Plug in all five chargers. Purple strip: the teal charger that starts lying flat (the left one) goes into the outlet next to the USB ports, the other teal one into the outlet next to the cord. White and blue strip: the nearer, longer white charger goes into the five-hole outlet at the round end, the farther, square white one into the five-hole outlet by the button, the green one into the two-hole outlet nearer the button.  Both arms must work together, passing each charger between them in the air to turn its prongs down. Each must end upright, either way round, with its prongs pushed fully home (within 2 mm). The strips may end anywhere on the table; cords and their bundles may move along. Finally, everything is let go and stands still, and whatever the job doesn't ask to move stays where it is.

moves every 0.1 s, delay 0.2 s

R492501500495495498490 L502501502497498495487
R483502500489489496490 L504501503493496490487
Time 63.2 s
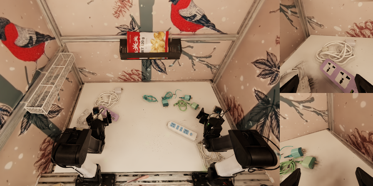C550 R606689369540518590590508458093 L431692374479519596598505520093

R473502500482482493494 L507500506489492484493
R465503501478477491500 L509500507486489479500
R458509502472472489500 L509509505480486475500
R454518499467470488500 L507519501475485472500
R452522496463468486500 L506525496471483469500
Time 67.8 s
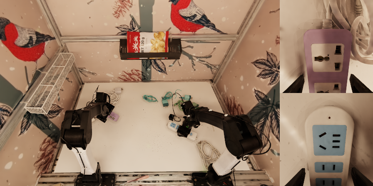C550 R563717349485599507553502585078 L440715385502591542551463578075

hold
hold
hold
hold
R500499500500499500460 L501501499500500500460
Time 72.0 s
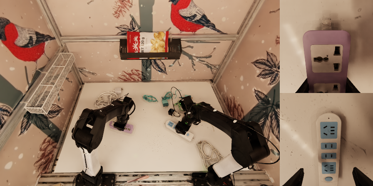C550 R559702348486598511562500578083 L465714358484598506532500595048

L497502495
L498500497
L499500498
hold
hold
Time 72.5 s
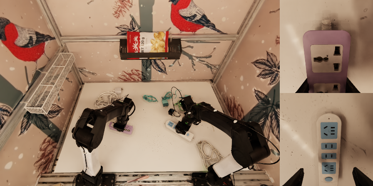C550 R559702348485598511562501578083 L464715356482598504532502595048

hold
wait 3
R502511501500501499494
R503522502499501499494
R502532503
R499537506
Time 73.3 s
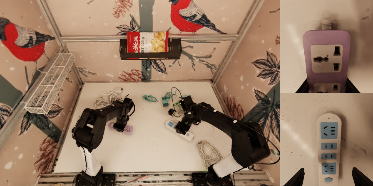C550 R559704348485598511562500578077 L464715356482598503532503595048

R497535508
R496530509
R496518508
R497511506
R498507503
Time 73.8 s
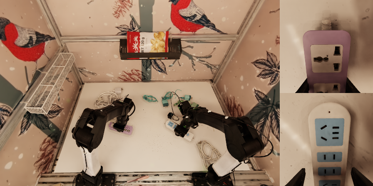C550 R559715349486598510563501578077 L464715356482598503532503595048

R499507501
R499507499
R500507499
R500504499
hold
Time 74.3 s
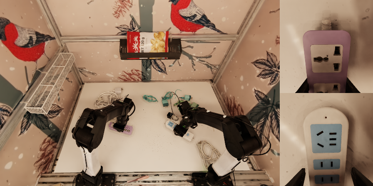C550 R559716350486598511563501578077 L464715356482598503532503595048

hold
hold
R501500500500500499460
R501500500500500499460
R501500500500500499460
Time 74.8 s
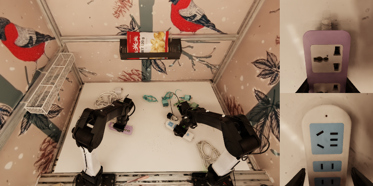C550 R559717350486598510563501578068 L464715356482598503532503595048

R500500501500500499460
R500500500500500499460
R500500501500500500460
R500486501
R499472501
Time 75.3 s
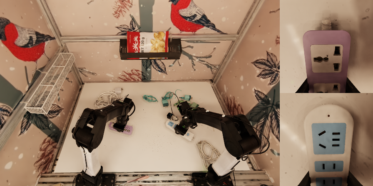C550 R559717350486598510563501578050 L464715356482598503532503595048

R491464496501512500490
R482460492502524501490
R472468485502538502490
R469478482501548502490
R469487482501556502490
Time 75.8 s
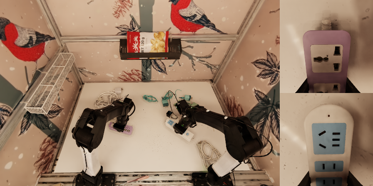C550 R554709347490599511574500568050 L464715356482598503532503595048

R470489484502561502490
R470490487503563502490
R470492488503565502490
R470495486503565501490
R471495484503566501490
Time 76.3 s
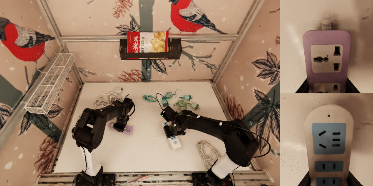C550 R539708339498599514599500511050 L464715356482598503532503595048

R474495484503563500490
R478496486503560500490
R488508490502546499490
R496520494502534499490
R503523498502521498490
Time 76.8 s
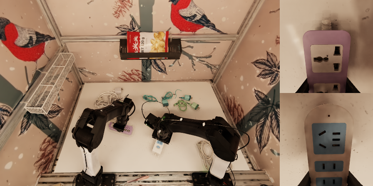C550 R525709333507599512584501446050 L464715356482598503532503595048

R503523500502512499490
R503513501503506499490
R502506502503502499490
R502502501
R503502500
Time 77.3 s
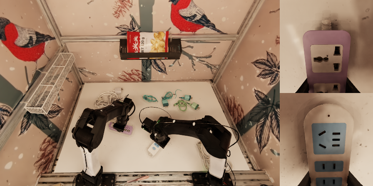C550 R525716333510599512573501431050 L464715356482598503532503595048

R504502499
R504502499
R504502499
R504501499
R504501498
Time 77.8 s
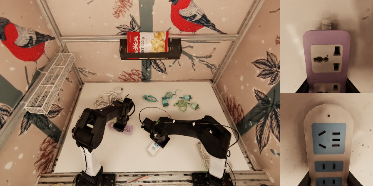C550 R525717333510599513573502431050 L464715356482598503532503595048

R503501498
R503501498
R503501498
R503500498
R503500499
R503501498499500499528 L500499500501500500527
R503501498499500499528 L500499500501500500527
R502500499499500499525 L500499500501500500524
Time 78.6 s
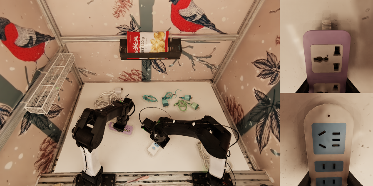C550 R525717333511599513573501431052 L464715356482598503532503595050

R498497502
R495496503
R495496504
R495482504 L500483500
R495468504 L499466500
R494449510498503506500 L491449514502510500467
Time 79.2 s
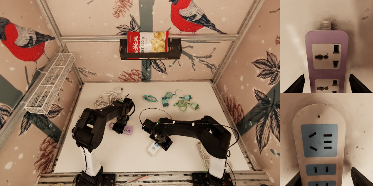C550 R526717332513599512573499432077 L464715356482598503532503595074

R494435515495506511500 L483439527504520500467
R490428525490511520516 L471447540504534501481
R490430533485515526516 L461459547504544503500
R489440532481515528509 L462477552503552506500
R487448526479513528500 L469489558503558508500
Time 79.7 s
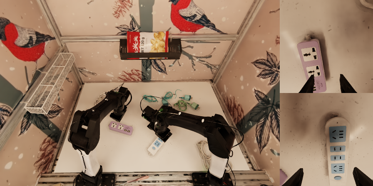C550 R522698341501600509567506426088 L460698368486598514547494588041

R484461517479510525500 L477501563502561508500
R483469512480508522500 L481507566503563508500
R486475507483506518500 L483506564505559507500
R487476506486505516500 L486503561506555505500
R491484500490503512500 L491501552506547504500
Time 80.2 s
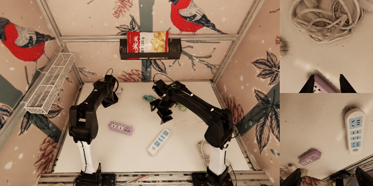C550 R518678357469595494547510412092 L445694392492596526593498538041

R493491497493502508500 L494502545506541503500
R495496495495501505500 L498503527503528502500
R496497497497501504500 L502504515502518500500
R496497499498501504500 L504504506501511499500
R496497500498501504500 L504504504500507498500
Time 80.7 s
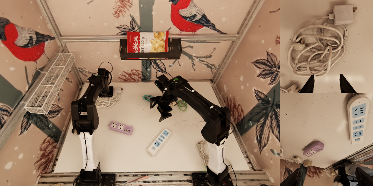C550 R517674357462592489545508411092 L441693407499594533600502497041

R497498501499501503500 L503504504500504498500
R498499502 L502504504500503498500
R499499502 L502504504
R499500502 L501503504
R499500502 L500501503
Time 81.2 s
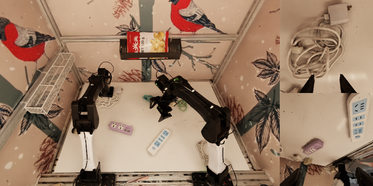C550 R516674357459590487544507410092 L442694407502595532600501491041

L499499503
L499499502
L500498502
L500498502
L500499502
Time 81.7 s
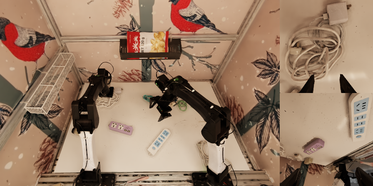C550 R516674357459590488544508410092 L442695407503595532600500491041

hold
hold
hold
hold
hold
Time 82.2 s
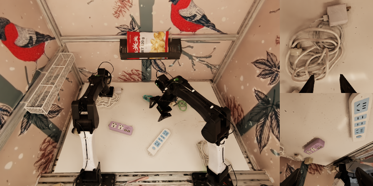C550 R516674357459590488544508410092 L442694408503594533600500491041

L501510502
L502521504500501501500
L503532507
L503541507
L502539507
L501532506
L501519503
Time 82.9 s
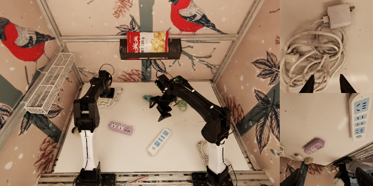C550 R516674357459590488544508410092 L442703411503594533600500491041

L501510500
L502507497
L502507496
L501507495
L501507494
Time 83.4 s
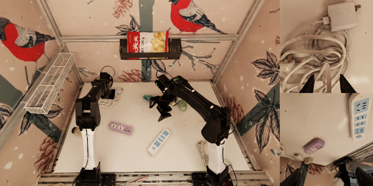C550 R516674357459590488544508410093 L442706413503594535600500491041

L501507495
L501505496
L501501498
hold
hold
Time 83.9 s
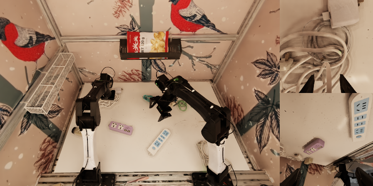C550 R516674357459590488544508410093 L442708412503594533600500491041

hold
L501500500500501501460
L501499501500501501460
L500495501500500501482
L498492500
L498485501
